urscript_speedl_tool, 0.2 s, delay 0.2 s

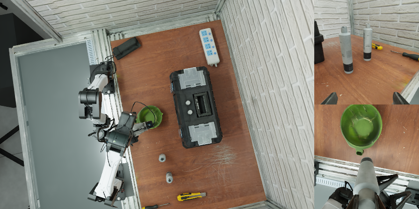R -124 1077 21, 11 98 17, 34 12 -93, 20. L -170 1235 -86, 86 0 -52, -52 0 -86, 70. Camera 1332, -1 99 13, 100 1 0

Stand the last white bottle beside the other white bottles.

speedl(in_tool([0.023, 0.118, 0.030, -0.22, 0.08, 0.64]), a=5) # right
rq_move(255) # right
speedl(in_tool([0.000, 0.000, 0.000, 0.00, 0.00, 0.00]), a=5) # left
rq_move(66) # left
